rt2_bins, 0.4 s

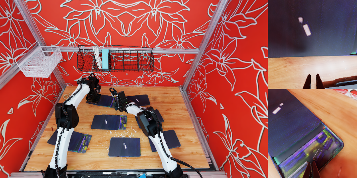R 536 57 19, 59 47 -66, 63 -78 1, 0. L 507 206 64, 15 -4 -99, -20 -98 1, 11. Camera -120 -68 860, 70 -2 -71, -1 -100 3

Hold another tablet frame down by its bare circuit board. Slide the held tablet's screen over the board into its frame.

0 130 129 133 130 125 128 255 176 193 124 124 82 102 255
